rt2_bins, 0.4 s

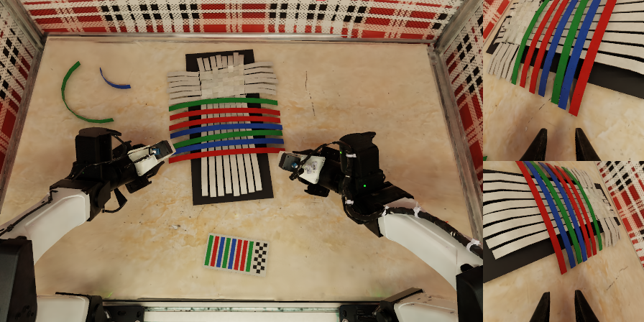R 332 -123 98, 57 57 -59, 81 -32 49, 26. L 353 199 66, 58 -48 -66, -81 -44 -39, 26. Camera -2 8 859, 40 -1 -92, -1 -100 1

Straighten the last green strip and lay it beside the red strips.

0 101 132 146 139 156 81 186 135 141 130 116 163 173 186
